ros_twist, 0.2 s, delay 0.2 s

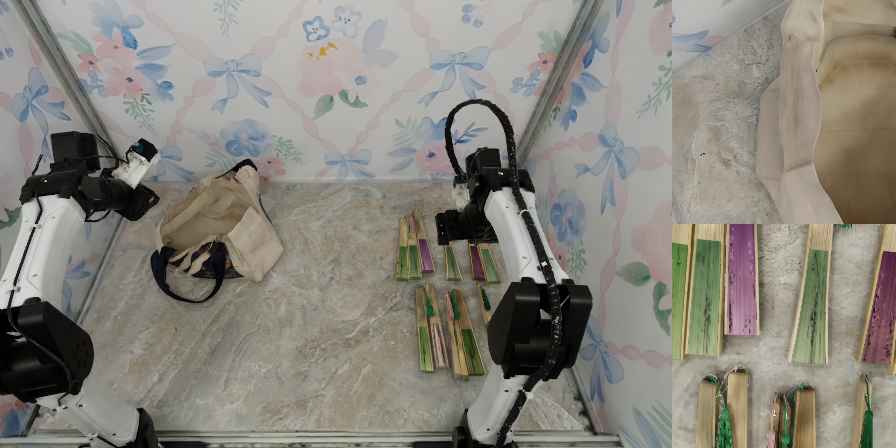R 400 -328 183, 27 -2 -96, 4 -100 3, 83. L 457 352 263, 67 -14 -73, -45 -86 -25, 38. Camera -122 -52 876, 63 0 -77, 0 -100 0

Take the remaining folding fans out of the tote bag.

finished: true
